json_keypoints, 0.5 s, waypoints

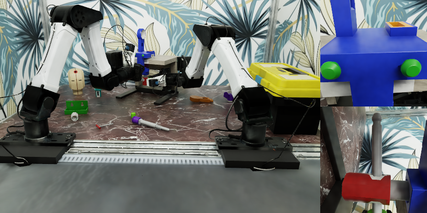R 515 15 88, 48 87 -9, 8 6 99, 17. L 456 59 149, 90 -42 4, -42 -91 -3, 26. Camera -658 -73 354, 95 4 -32, 4 -100 0
{"right": {"points": [457.4, -89.9, 99.1, 513.6, 13.6, 69.5, 516.6, 15.9, 106.2]}, "left": {"points": [347.6, 110.0, 143.4, 446.4, 38.2, 147.9, 465.9, 79.8, 149.2]}}

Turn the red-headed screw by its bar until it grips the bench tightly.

{"right": {"points": [481.5, -88.6, 96.5, 538.4, 14.9, 69.1, 540.0, 17.4, 104.5]}, "left": {"points": [350.4, 110.8, 143.1, 455.1, 51.5, 147.7, 463.4, 69.6, 147.8]}}
